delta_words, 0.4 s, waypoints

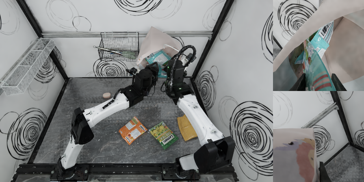R 218 460 572, 34 12 93, 78 51 -35, 4. L 103 484 567, 39 1 92, -4 -100 3, 42. Camera 879, 0 77 64, 100 0 0

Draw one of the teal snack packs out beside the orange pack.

R right 11 down 13 away 6 tipnear 2 cw 3 close 2 L right 1 down 3 away 2 tipnear 1 ccw 1 tipright 1 close 3
